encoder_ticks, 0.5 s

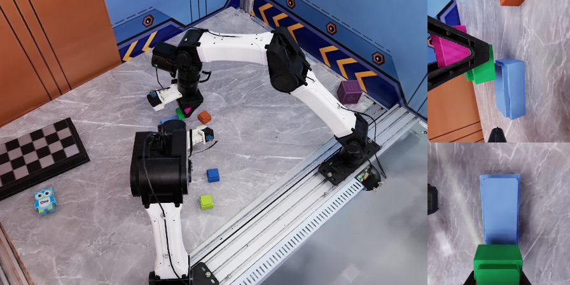R joints 32 142 128 -71 -6 -43, 421 -29 52, 4 13 -99, 96 -28 0, 31. L joints -36 113 40 48 -10 86, 392 48 51, 82 -39 -42, -37 18 -91, 0. Camera -190 347 892, 45 -36 -82, -63 -78 0
2410,3660,3503,1242,1980,1563,31,1633,3337,2507,2594,1933,3027,0

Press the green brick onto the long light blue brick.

2407,3662,3502,1244,1968,1556,20,1633,3337,2508,2605,1935,3027,0
